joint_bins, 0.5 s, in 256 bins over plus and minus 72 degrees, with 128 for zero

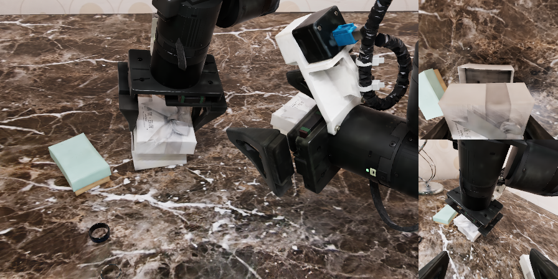R joints 59 65 8 46 15 -10, 205 -52 141, 72 68 -18, 70 -68 21, 95. L joints -49 116 88 -65 -17 -59, 281 66 65, 19 23 -96, 20 -96 -19, 75. Camera -146 9 397, 76 0 -65, 0 -100 -1

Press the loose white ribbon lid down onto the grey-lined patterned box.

128 128 128 128 128 128 254 136 128 127 130 137 137 192
